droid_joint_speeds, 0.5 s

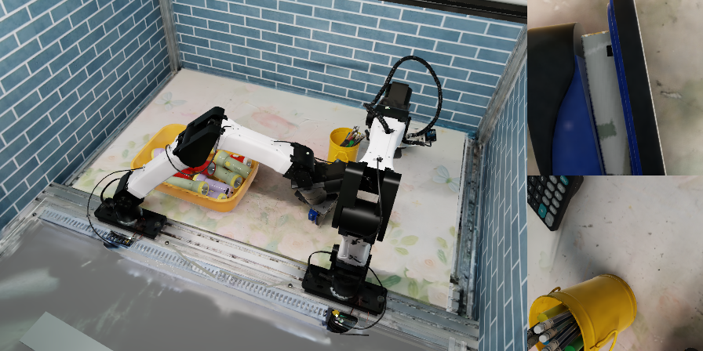R joints 0 70 63 -45 0 71, 327 -303 212, 60 0 -80, -75 -33 -57, 40. L joints -72 138 113 -47 -24 -47, 226 -181 39, 47 -14 -87, -35 -93 -4, 48. Camera -590 -328 992, 65 26 -72, 37 -93 0

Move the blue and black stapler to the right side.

[0.00, 0.00, 0.00, 0.00, 0.00, 0.00, 0.57, 0.00, 0.01, -0.02, 0.03, 0.00, 0.00, 0.96]
